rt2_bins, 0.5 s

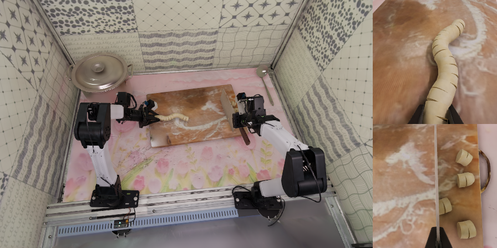R 351 -227 105, 58 22 -78, 25 -97 -9, 3. L 388 155 34, 21 -85 -48, -97 -25 1, 25. Camera -185 20 944, 51 -1 -86, 1 -100 2

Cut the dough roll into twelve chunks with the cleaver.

0 128 128 128 127 127 128 255 128 128 128 128 128 128 185
